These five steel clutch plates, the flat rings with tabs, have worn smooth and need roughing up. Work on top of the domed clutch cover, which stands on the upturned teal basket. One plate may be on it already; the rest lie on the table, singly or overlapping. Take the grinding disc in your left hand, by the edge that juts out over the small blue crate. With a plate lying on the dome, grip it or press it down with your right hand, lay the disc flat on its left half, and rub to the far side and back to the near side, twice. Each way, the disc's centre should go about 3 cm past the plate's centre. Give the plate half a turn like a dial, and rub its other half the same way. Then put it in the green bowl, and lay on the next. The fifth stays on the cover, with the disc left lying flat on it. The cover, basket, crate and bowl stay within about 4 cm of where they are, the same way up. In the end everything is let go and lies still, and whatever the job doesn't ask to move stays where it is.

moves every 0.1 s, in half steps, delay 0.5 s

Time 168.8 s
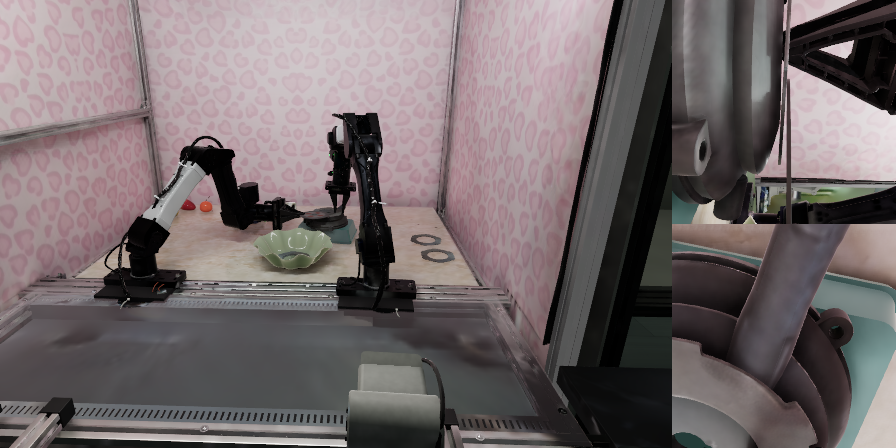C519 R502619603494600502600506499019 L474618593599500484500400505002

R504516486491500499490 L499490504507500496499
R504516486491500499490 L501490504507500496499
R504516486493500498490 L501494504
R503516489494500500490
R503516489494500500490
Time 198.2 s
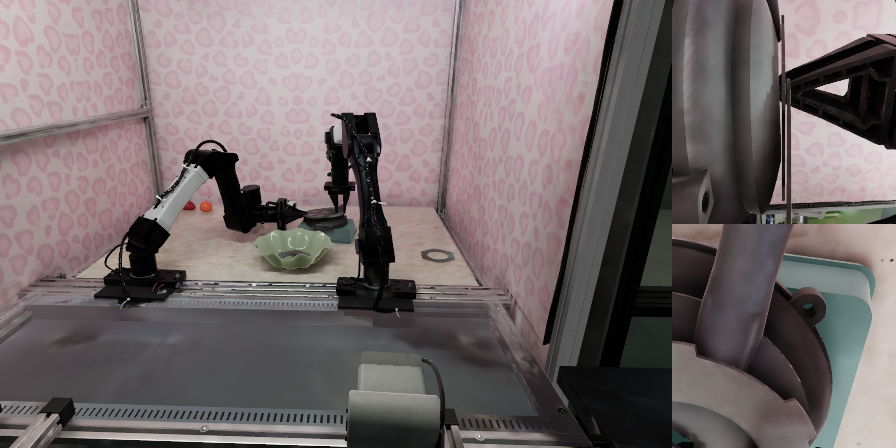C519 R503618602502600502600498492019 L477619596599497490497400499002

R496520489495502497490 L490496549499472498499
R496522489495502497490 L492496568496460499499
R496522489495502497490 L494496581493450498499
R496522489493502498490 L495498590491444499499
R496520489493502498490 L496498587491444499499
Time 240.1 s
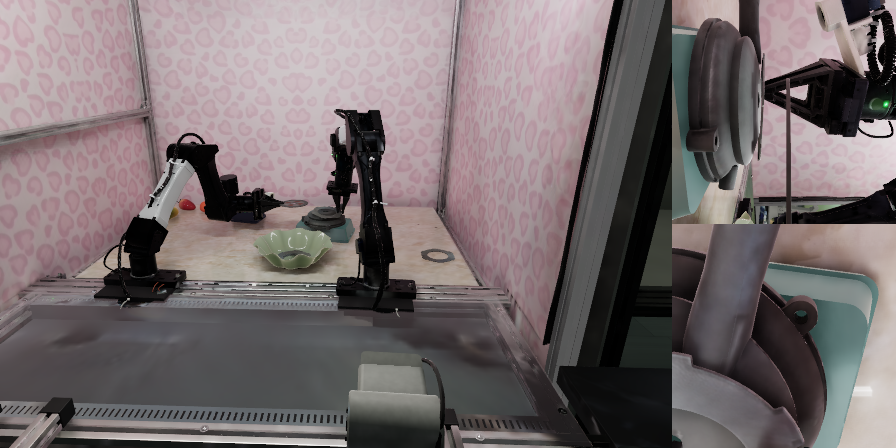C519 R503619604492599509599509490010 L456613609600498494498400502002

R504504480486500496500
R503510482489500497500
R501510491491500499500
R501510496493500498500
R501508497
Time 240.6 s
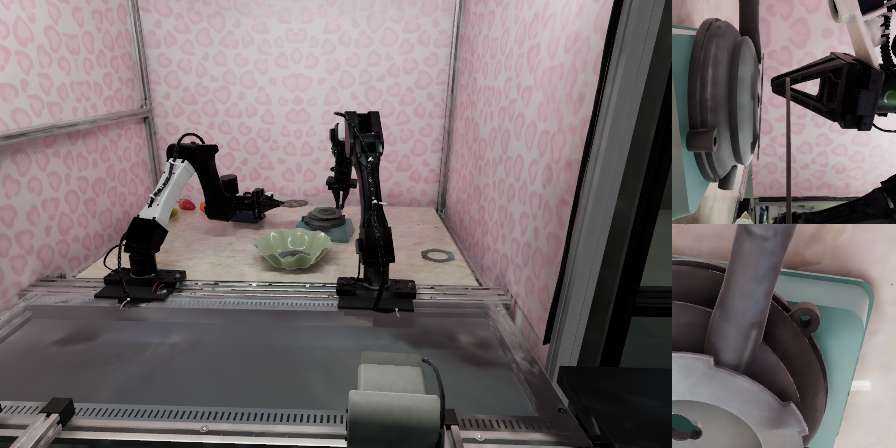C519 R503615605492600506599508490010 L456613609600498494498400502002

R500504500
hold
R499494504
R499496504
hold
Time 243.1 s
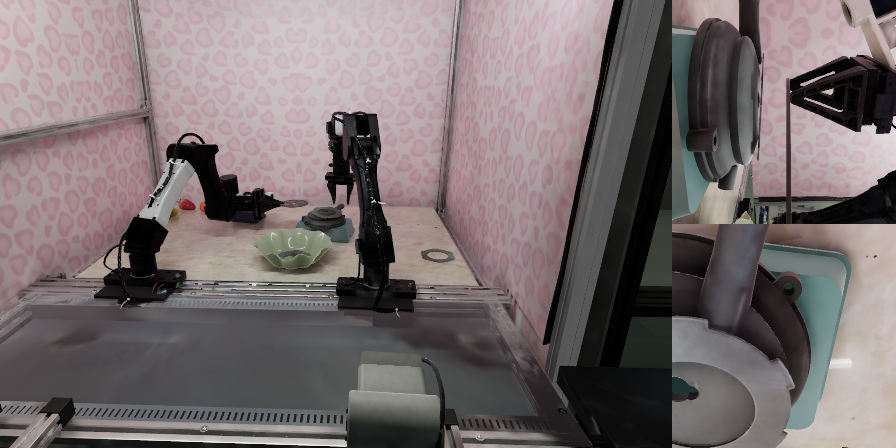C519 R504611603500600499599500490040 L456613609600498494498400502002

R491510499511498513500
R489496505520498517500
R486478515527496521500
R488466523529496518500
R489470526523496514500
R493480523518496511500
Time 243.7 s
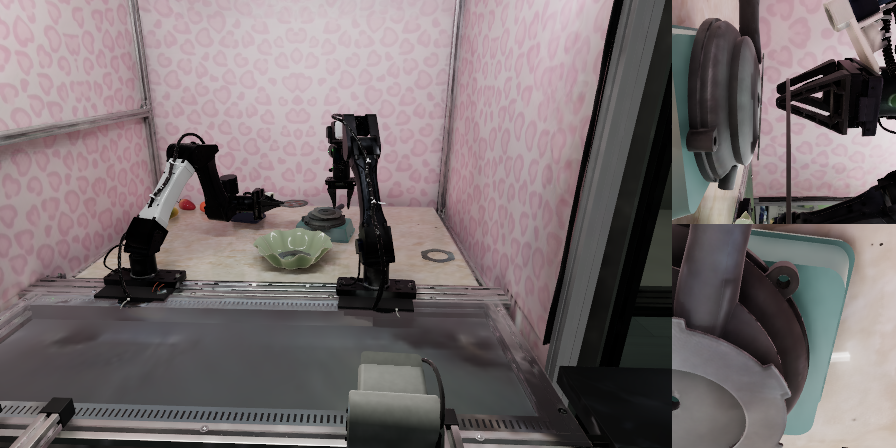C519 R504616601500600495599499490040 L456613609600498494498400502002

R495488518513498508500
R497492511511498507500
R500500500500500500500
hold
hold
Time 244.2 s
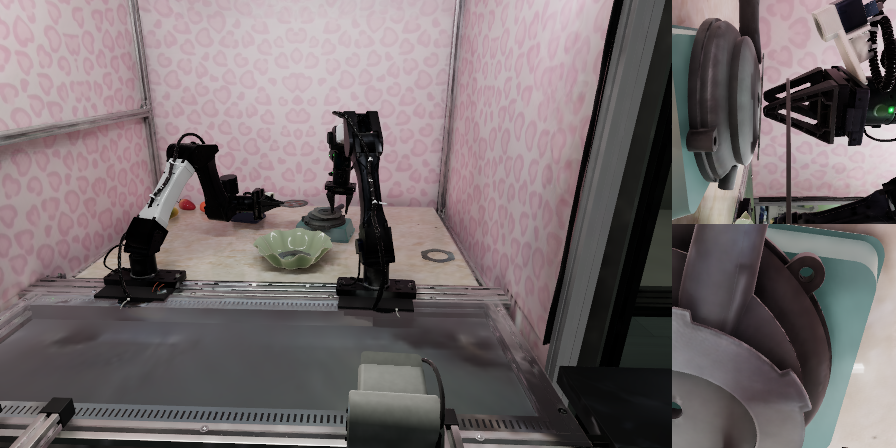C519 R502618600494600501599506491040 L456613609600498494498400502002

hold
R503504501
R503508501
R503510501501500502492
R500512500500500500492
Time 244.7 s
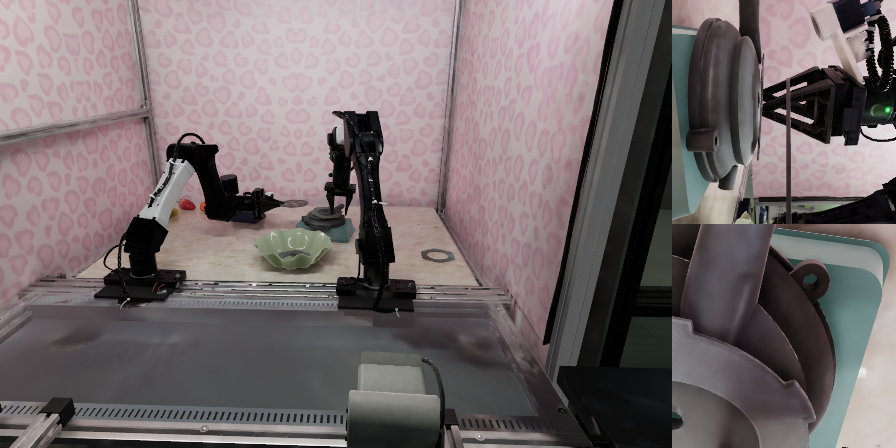C519 R502619600494600502599506491040 L456613609600498494498400502002

R502514499500500500488
R504516499499500498492
R508516500499500498479
R510516499499500496483
R508514500499500496490
R508514498499500496491
R508514498499500496491
R508514498499500496491
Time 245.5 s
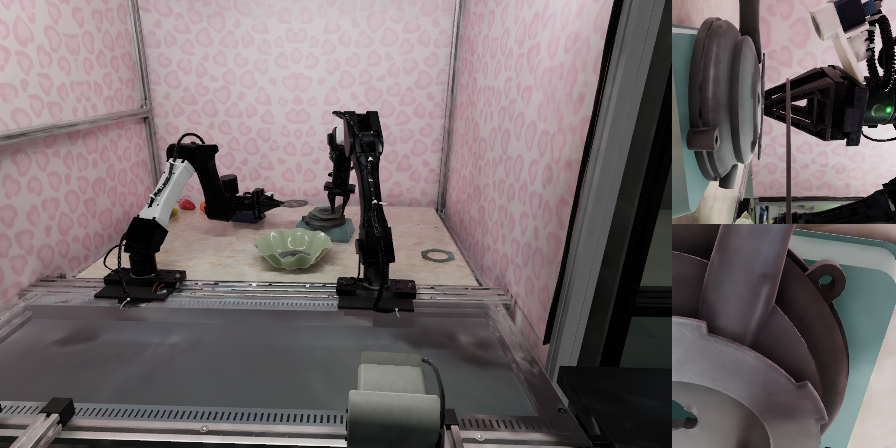C519 R501619601492600502599509491023 L456613609600498494498400502002

R508494498490500495490
R508474498483500493490
R508474500483500493490
R505476496491500497490
R504480486493500498490
R503484489
R501484497
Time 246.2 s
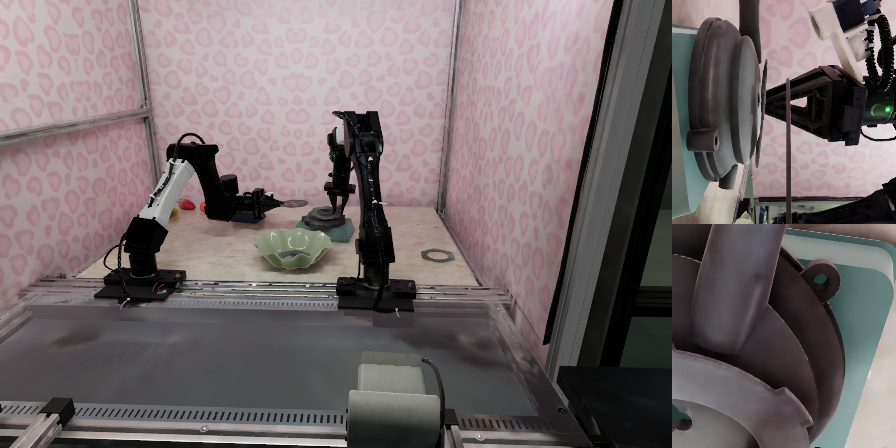C519 R501619601493600500599507491019 L456613609600498494498400502002

R499484504
R497486505
R497490505
hold
hold
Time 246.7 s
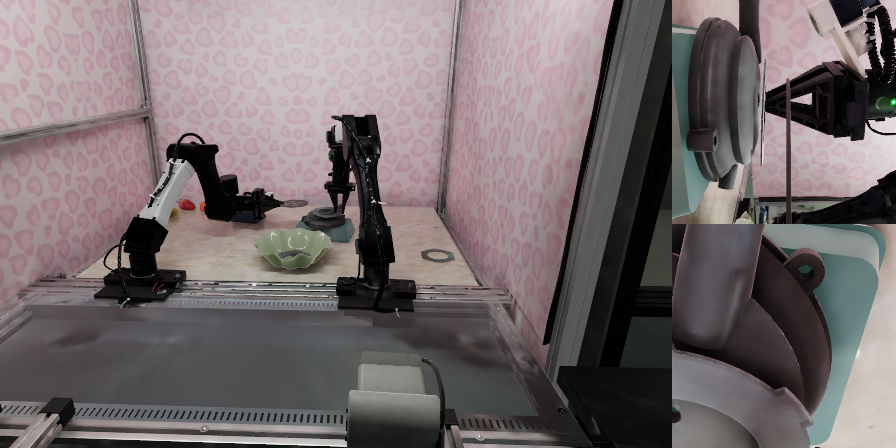C519 R502618600496600494599503490019 L456613609600498494498400502002

hold
hold
hold
R500482500 L487496504500496500499
R500464500 L475490508
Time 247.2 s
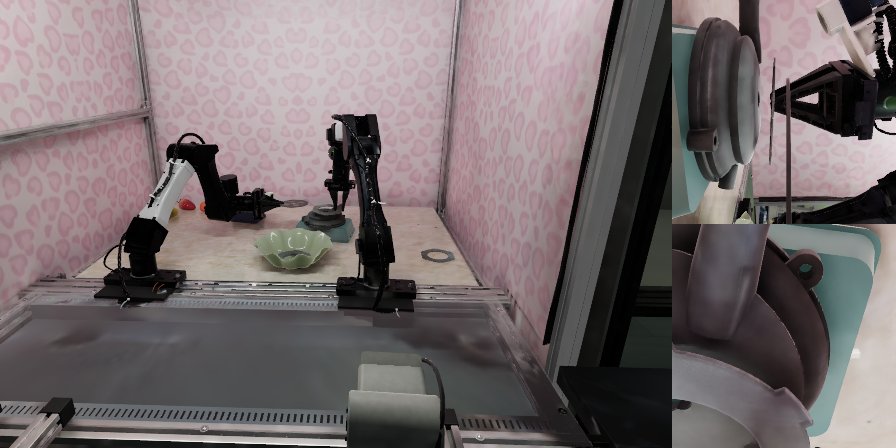C519 R502616600496600494599504490019 L456613609600498494498400502002

R500448500 L477490505
R501446496 L480490504
R492464467500498500490 L487490500
R483480438500496500490 L494488495
R471490415504496499490 L494488495
R458474419518496503490 L495486497
R455466437525496505490 L496484501
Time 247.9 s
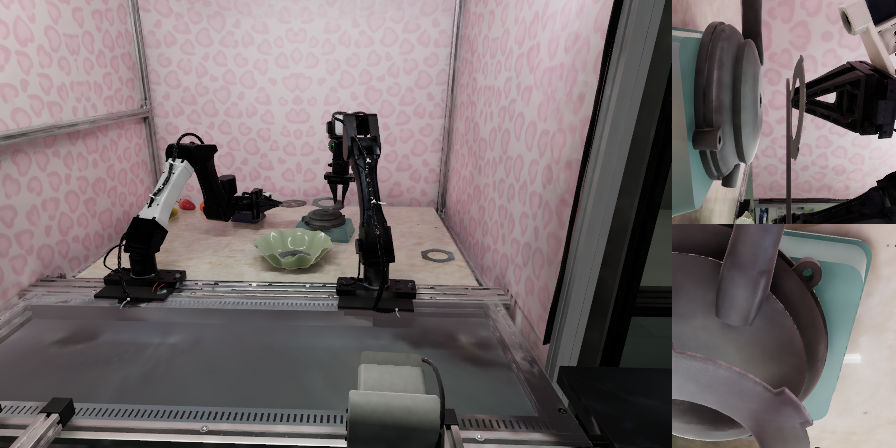C519 R502609602495600498599505490019 L454613610600498495499400503002

R457476444527498506490 L497482503
R459490444525500505490 L499484503
R461500443522500504490 L500490500
R459500442524500503490
R457498444526500504490
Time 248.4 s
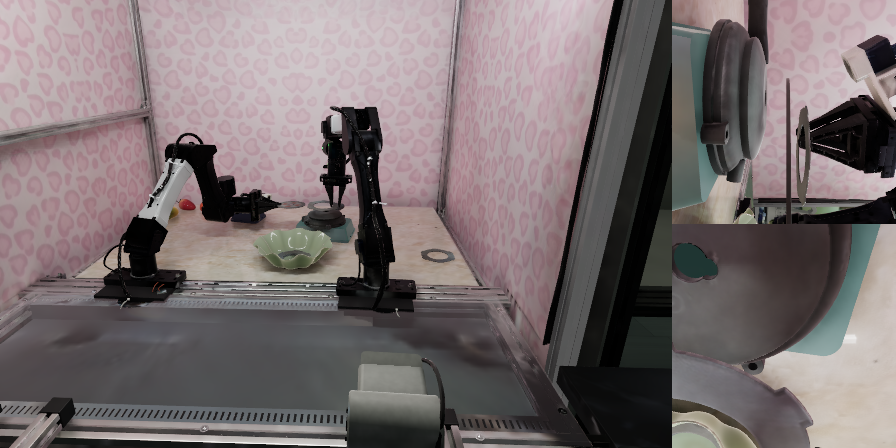C519 R498608588496600493600503494019 L453614609600499495499400504002

R462498445525502505490
R462498445525502507490
R462502445525502507490
R462506445523502505490
R467516454521504506490
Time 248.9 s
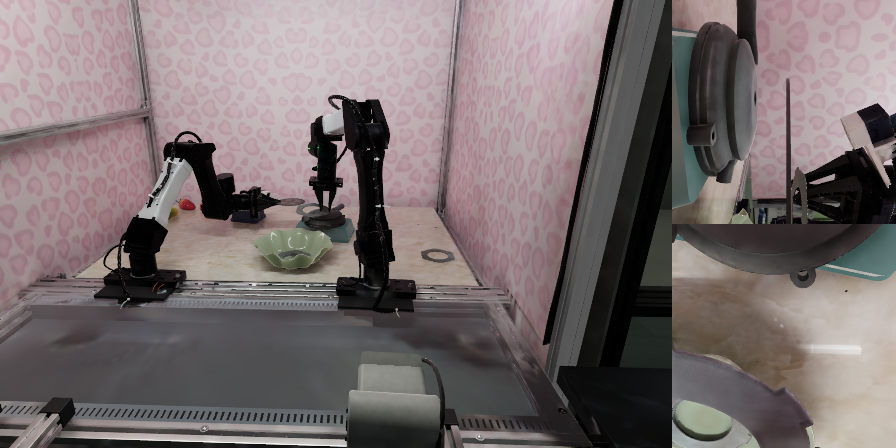C519 R491608573496600501600504498019 L453612609600498495498400503002

R473524467519506507490
R480530475516508505490
R480524483516506505490
R482518495517506507490
R486516502515506508490
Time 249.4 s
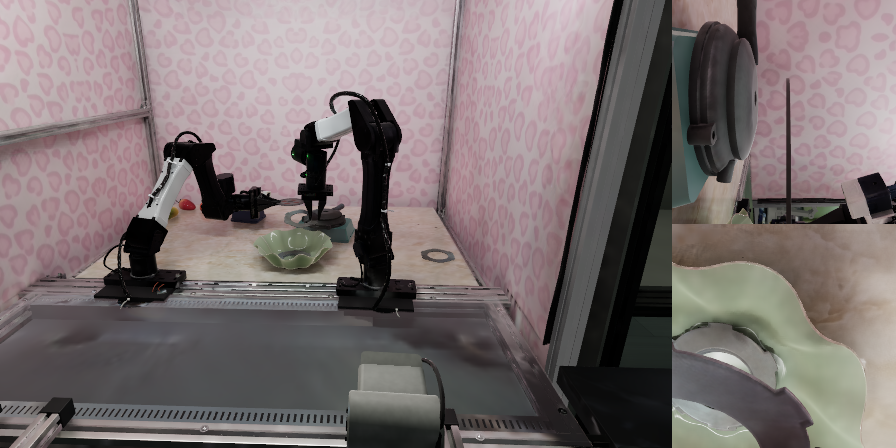C519 R483610558494599510600505503019 L453612609600498495498400503002

R491514505513506507490
R491512505513504507490
R490512503512502505490
R492512500510502505490
R492512502510502505490
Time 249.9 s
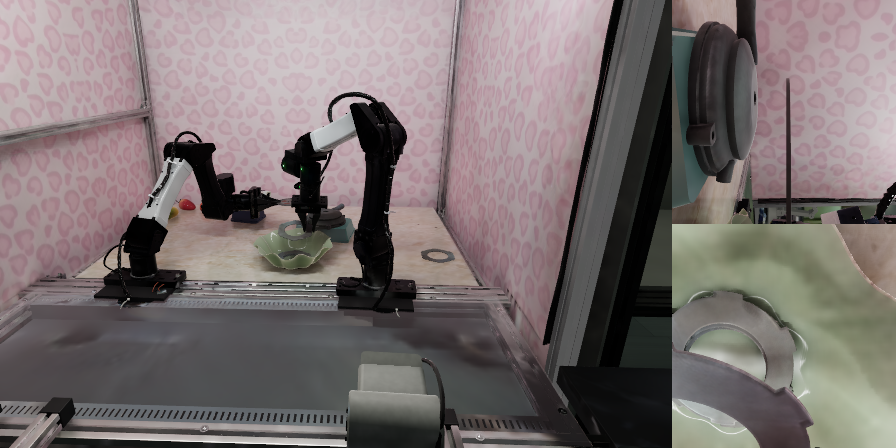C519 R480617550495599513600505503019 L453612609600498495498400502002

R494510502510502505490
R495506504510502505490
R494500506510502505490
R496498508510502505490
R495496506509500503490
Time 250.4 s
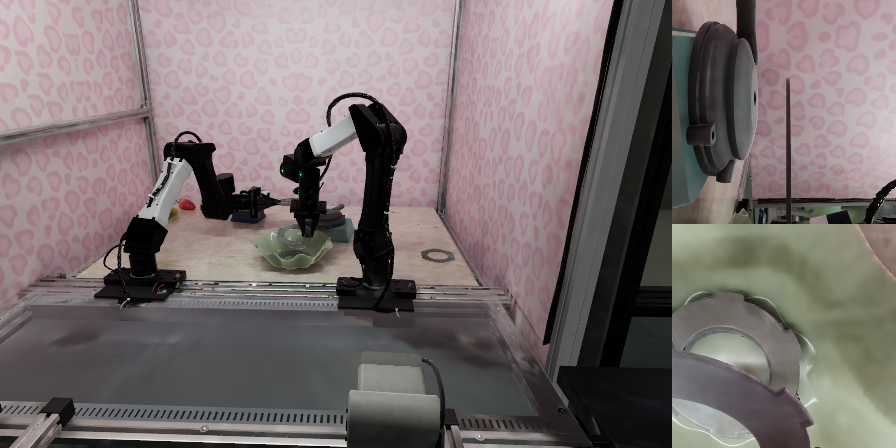C519 R479620550494599514600505502019 L453612609600498495498400502002

R497498505509500503490
R497496505508500504490
R497496505
R497498505
hold
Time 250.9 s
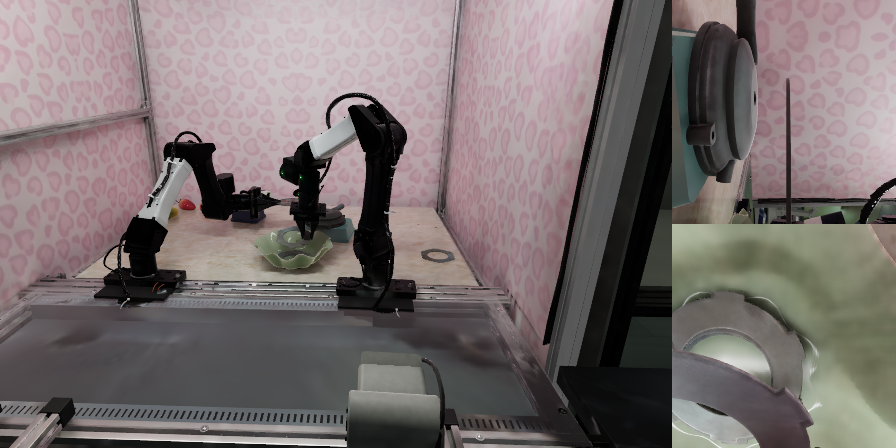C519 R479621549494599515600506501019 L453612609600498495498400502002

hold
hold
hold
R501528497
R499554496
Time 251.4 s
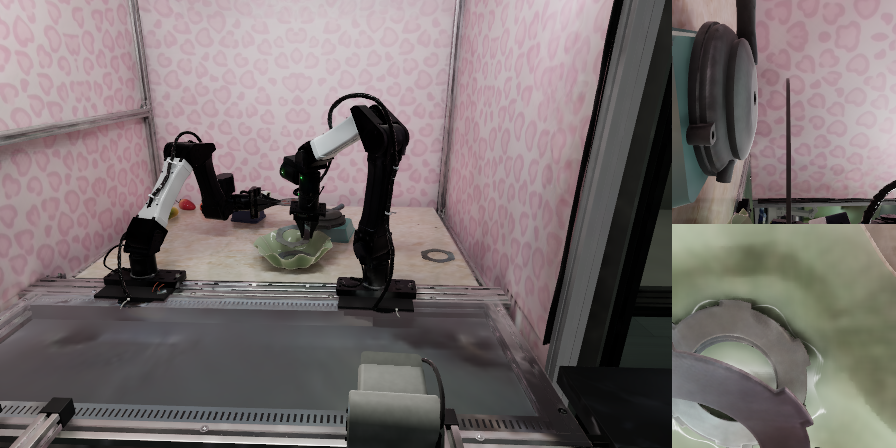C519 R478621550492598519600508502019 L453612609600498495498400502002

R499562498
R495556504
R488538508
R490528507
R492518507
R495516504
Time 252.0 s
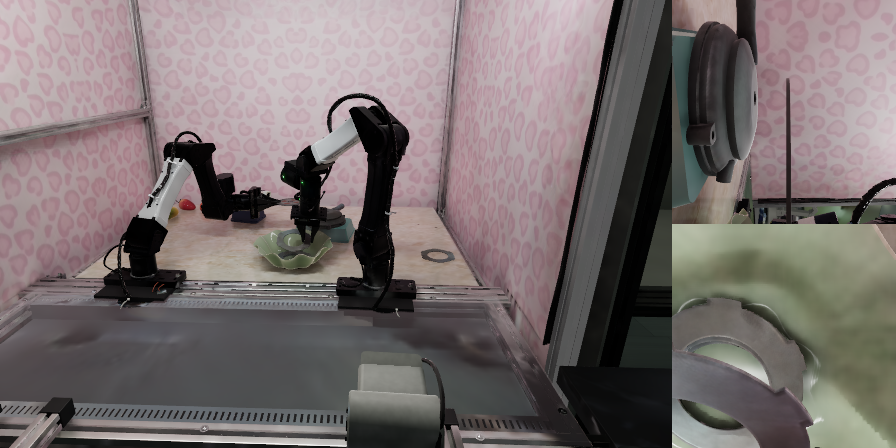C519 R479625549492598518600508502019 L453612609600498495498400502002

R498514501497500497514
R499512498497500497513
R501512497497500497510
R501512497
R501510497
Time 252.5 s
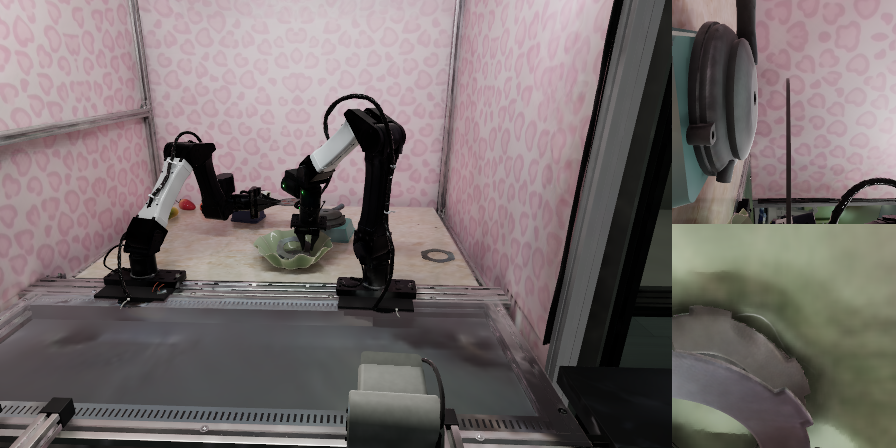C519 R479631550491598520600509502019 L453612609600498495498400502002

R501508497
R504470499497494497500
R506434500494490495500
R520394502492482494500
R533366504490474495500
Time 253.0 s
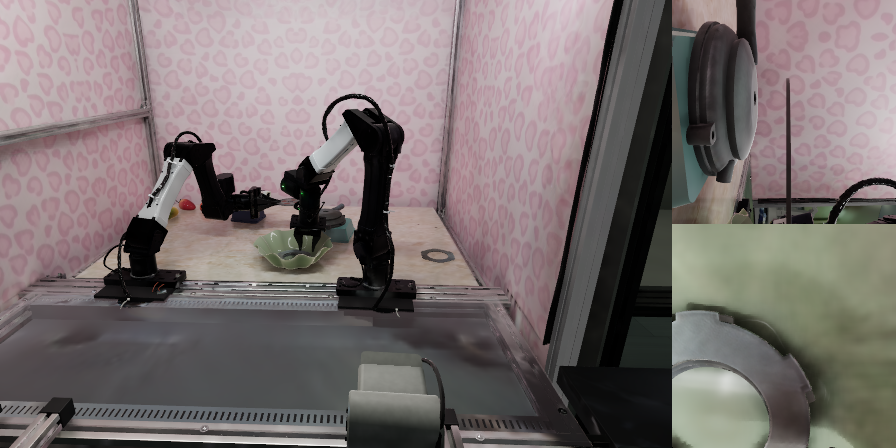C519 R478632550491598519600509501030 L453612609600498495498400502002

R565396501487472493500
R590438493485470492500
R602476485482470489500
R598490486482470491511
R591496488484468495511
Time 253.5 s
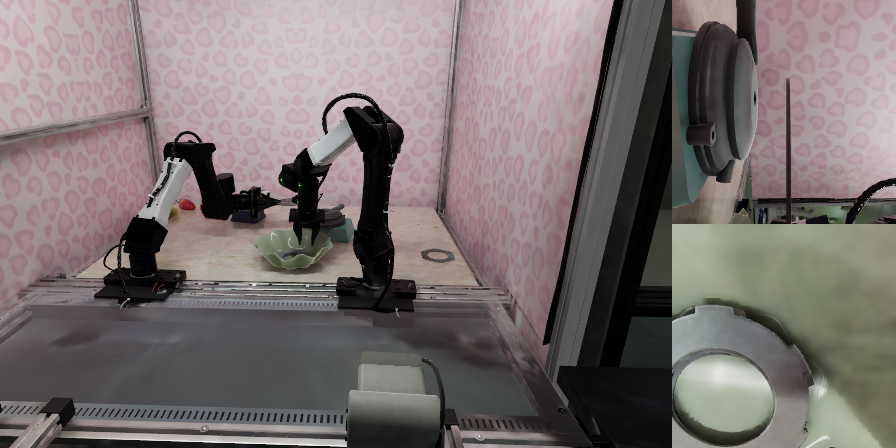C519 R478624551493598517600506505030 L453612609600498495498400502002

R589500491487468498506
R587502491487468500500
R586502492489468499500
R582500495490466501500
R580502496490466501500
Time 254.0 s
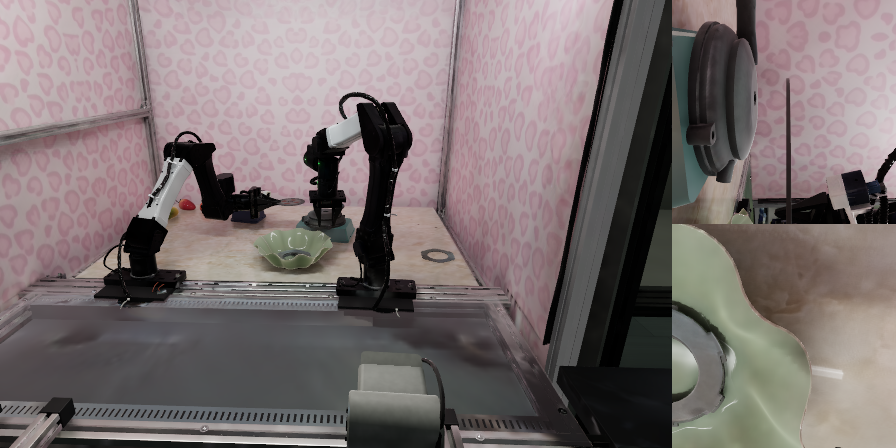C519 R495614556496599512599502514038 L453612609600498495498400502002

R581504498490466501500
R579506498487468500500
R578508501488464502500
R577504505490460503500
R577498512495458504500
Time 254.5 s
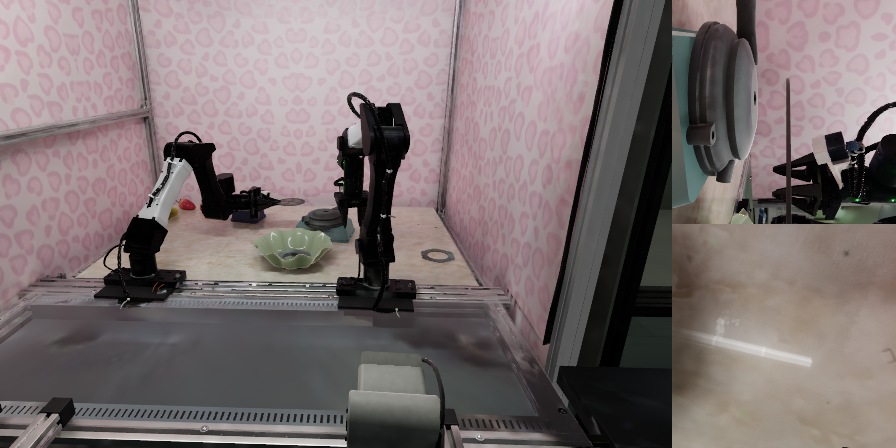C519 R514615558499600506597499524041 L453612609600498495498400502002

R576496516499454503500
R578496515499452504500
R576498516501452504500
R577498518501450504500
R577498520501448504500
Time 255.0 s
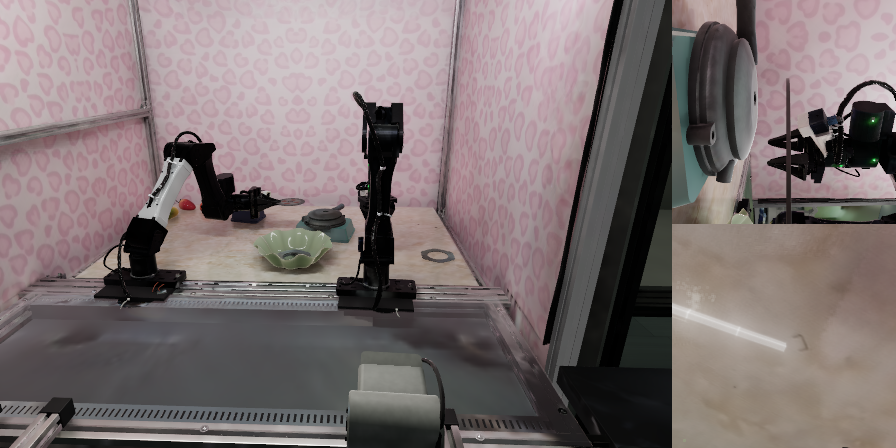C519 R532618559500600500593500536041 L453612609600498495498400502002

R575498518501450504500
R579498517501450504500
R579500517501450504500
R576500516501452504500
R576504514501452504500
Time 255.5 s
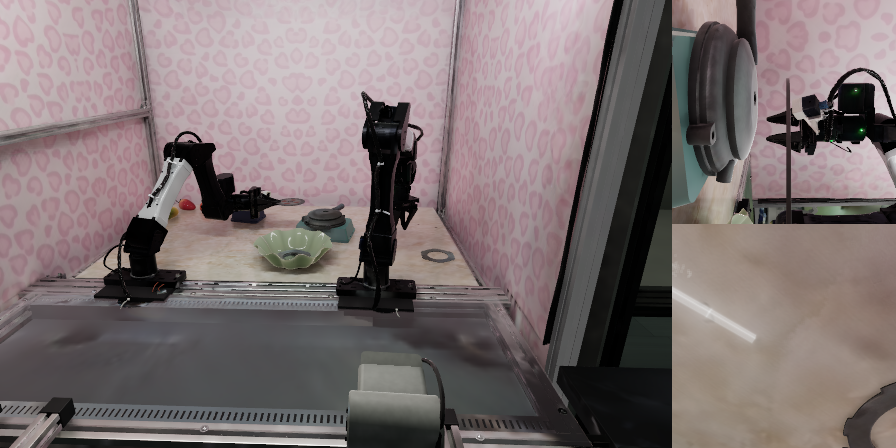C519 R549620562500600499583501555041 L453612609600498495498400502002

R573506513501452504500
R569506512499456504500
R549504508499464504500
R531512505500472506500
R519518500500480506500
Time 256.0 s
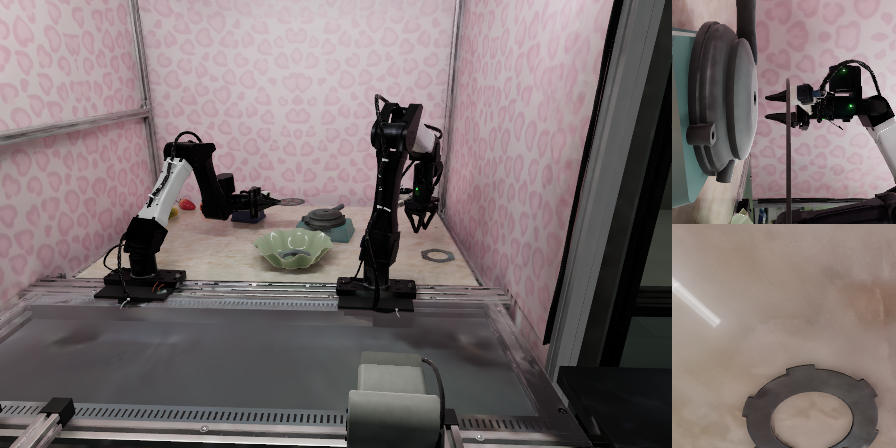C519 R566621566501600499568500573041 L453612609600498495498400502002

R516522499500486506500
R517520501500490506500
R513516502502490506500
R511512501502492506500
R509510501502492506500
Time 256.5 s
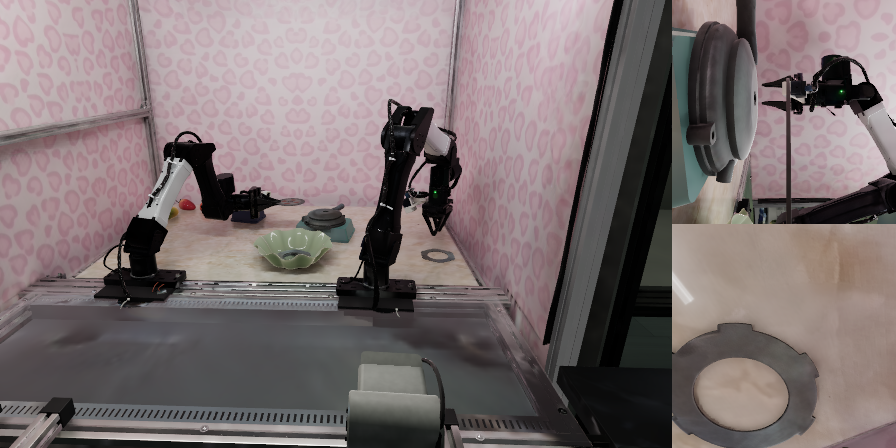C519 R578624569501600500552500585041 L453612609600498495498400502002

R508510500502494506500
R508512500500494506500
R506510498500496506500
R501506497500496506500
R499498498500496506500
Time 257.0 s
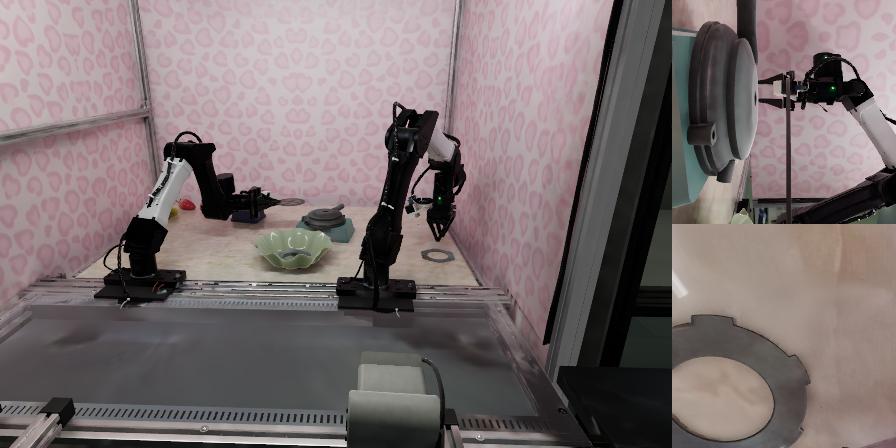C519 R581629569501600499548500588041 L453612609600498495498400502002

R499496496500496506500
R499496496500498506500
R499496496500498506500
R496496495500498506500
R492498496498498507500
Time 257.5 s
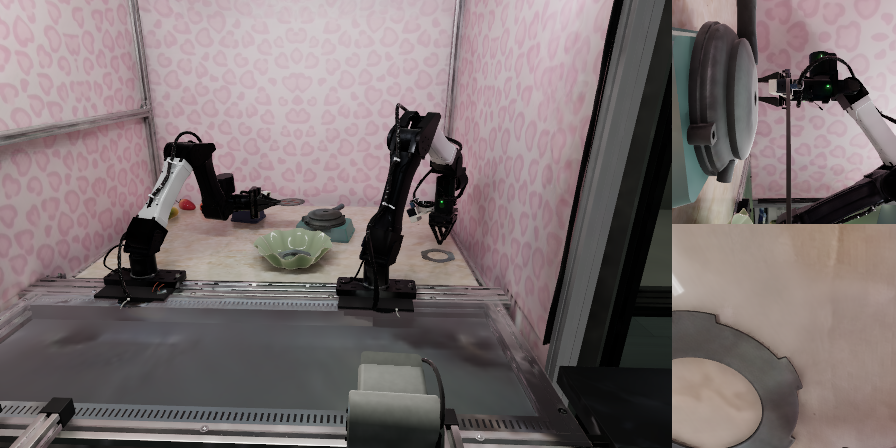C519 R583631569501600500547500588041 L453612609600498495498400502002

R490500495
R493500498
R497500497
hold
hold
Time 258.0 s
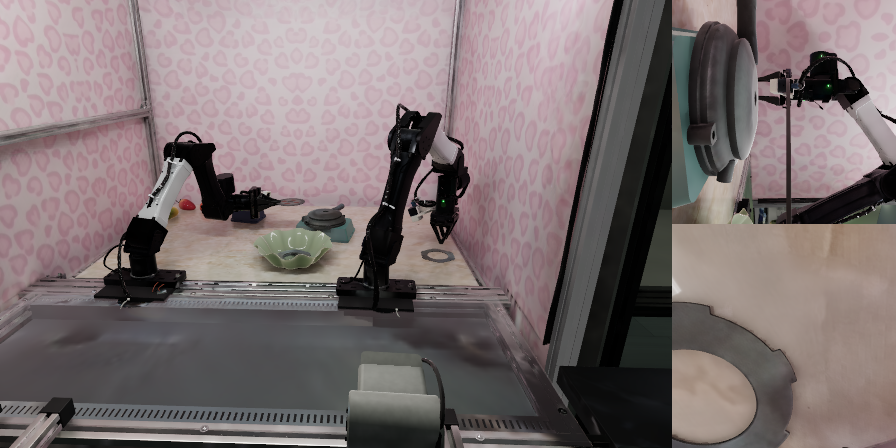C519 R584631570500600500546500589041 L453612609600498495498400502002

hold
hold
R501506502
R502512499
R502518499
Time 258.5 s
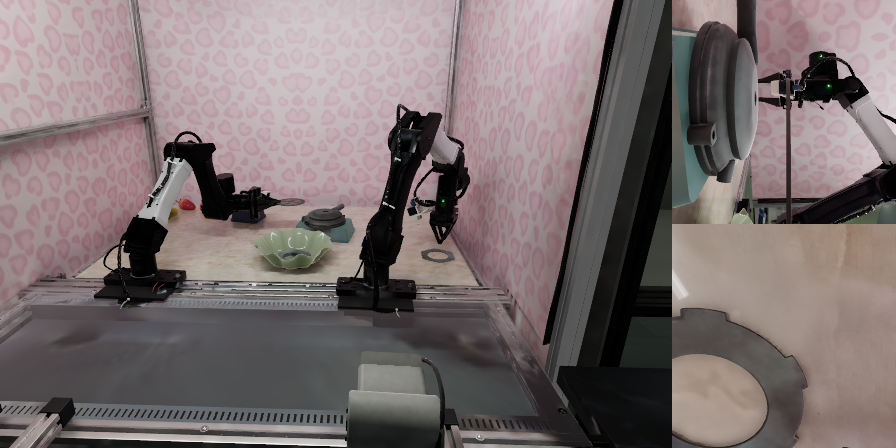C519 R583631569498600499546502589041 L453612609600498495498400502002

R503522501
R500526500
R499528498
R499528496
R499528496
R497528497
R496528495
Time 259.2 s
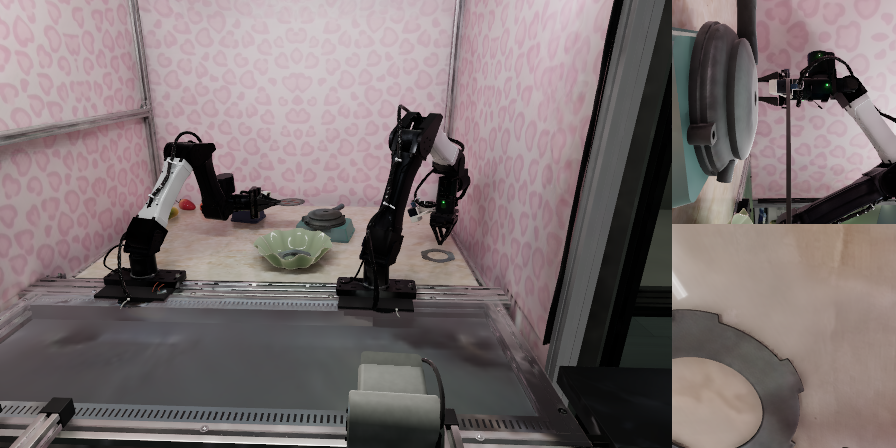C519 R583632569498600499546501589041 L453612609600498495498400502002

R496530495
R497530497
R497530497
R497530497
R497528497
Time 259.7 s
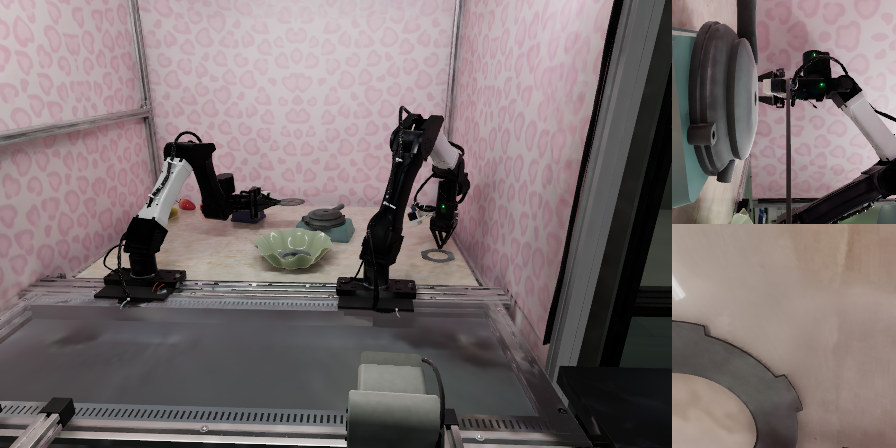C519 R583636570498600499546501589041 L453612609600498495498400502002

R497528497
R500500500
R500500500
hold
hold
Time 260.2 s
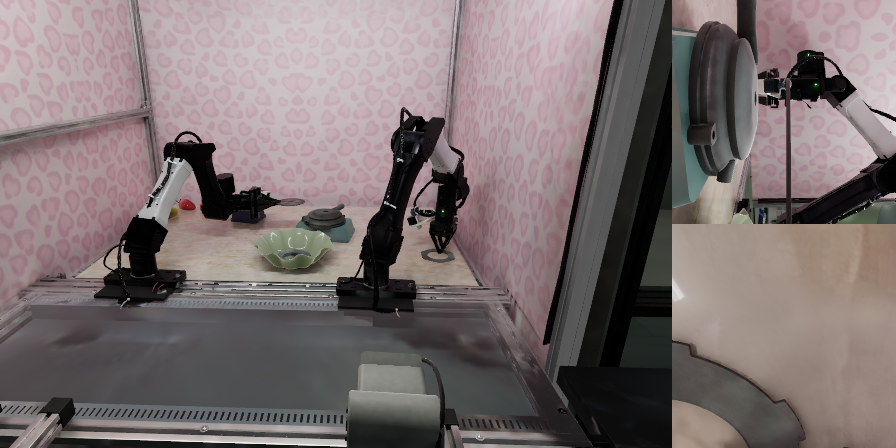C519 R583639570498600499546502589041 L453612609600498495498400502002

R500504500
R500506500
R500506500500500500469
R500506500500500500469
R499506498500500500482
R500506500500500500491
R500506500500500500491
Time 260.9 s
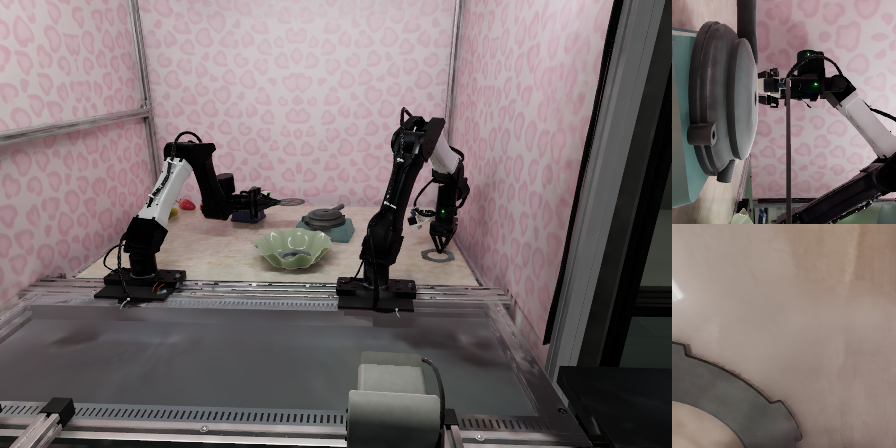C519 R583639570498600499546501589041 L453612609600498495498400502002

R500506500500500500491
R499474498500506500490
R500440500500512500490
R499402498500528500490
R502368499501542497490
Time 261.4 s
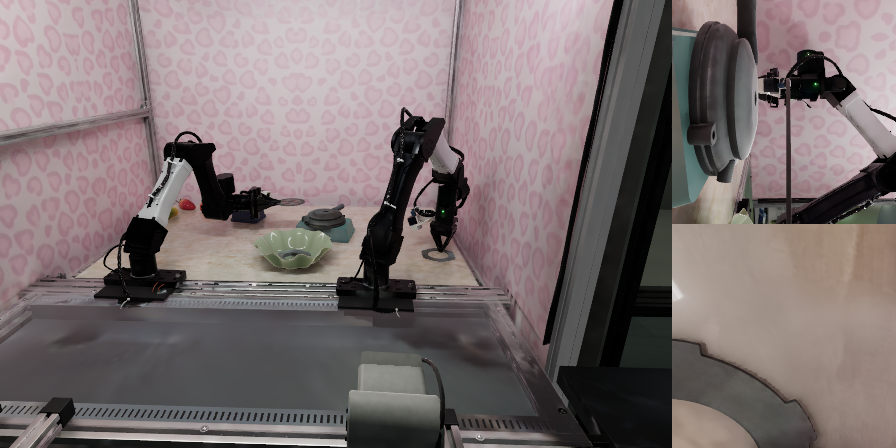C519 R584639570498600499546501589020 L453612609600498495498400502002

R498358494501552497490
R493358490501558497490
R488396483500544500490
R485434479498530501490
R485462479498516501490
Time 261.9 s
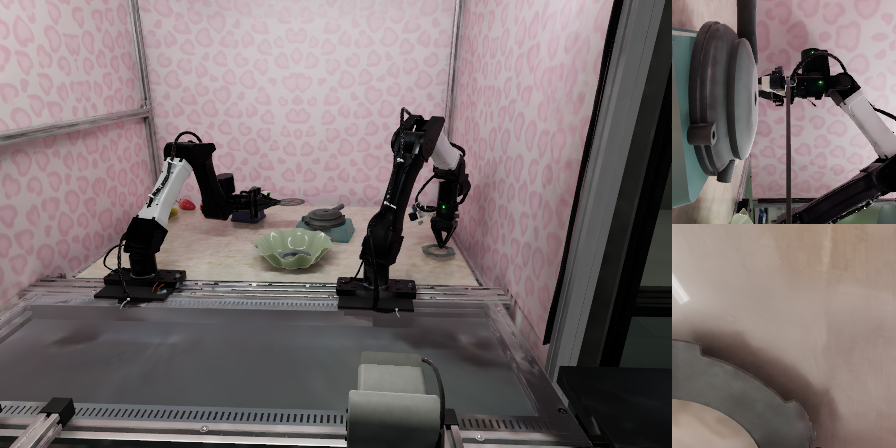C519 R584634571497600499550503586020 L453612609600498495498400502002

R491468486500510500490
R495468491501508497490
R496468493503506497490
R499468496505504494490
R502472499505502494490
